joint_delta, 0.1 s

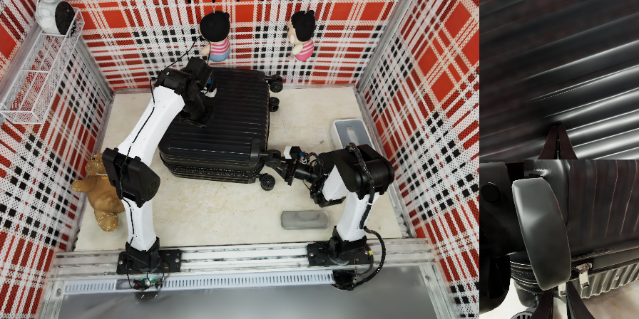R joints 11 109 17 84 -54 -6, 301 -109 103, 43 90 -7, 90 -43 -2, 15. L joints -26 113 122 -83 0 0, 385 119 231, 25 -12 -96, -44 -90 -1, 0. Camera -166 17 930, 50 -1 -86, -4 -100 -1

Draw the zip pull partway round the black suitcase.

R501503502496502500501 L499521482465499497500
